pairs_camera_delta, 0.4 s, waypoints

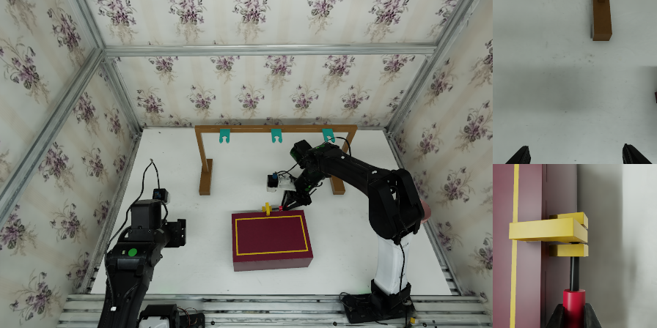R 131 141 904, -48 72 51, -3 -60 80, 16. L -219 177 763, 0 -2 100, 100 -1 0, 70. Camera 891, 0 -61 -79

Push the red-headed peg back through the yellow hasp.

R: position x=-20 y=+6 z=+1 rotation rx=+0.1 ry=+0.3 rz=-1.3 grip=-3 | L: position x=+0 y=+0 z=+0 rotation rx=+0.1 ry=+0.0 rz=+0.0
